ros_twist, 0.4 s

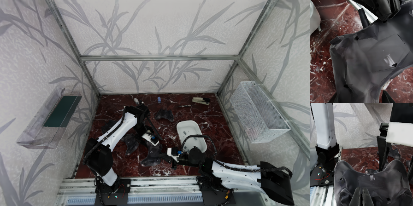R 114 28 200, 18 98 -10, 98 -18 0, 2. L 199 88 176, -35 -40 -85, -74 68 -2, 52. Camera -82 64 912, 62 -2 -79, -2 -100 0

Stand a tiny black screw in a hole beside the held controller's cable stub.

right_twist: {linear: {x: -0.001, y: 0.000, z: -0.002}, angular: {x: -0.02, y: 0.00, z: 0.00}}
right_gripper: {position: 0.017}
left_twist: {linear: {x: -0.001, y: 0.000, z: 0.001}, angular: {x: 0.00, y: 0.00, z: 0.01}}
left_gripper: {position: 0.011}
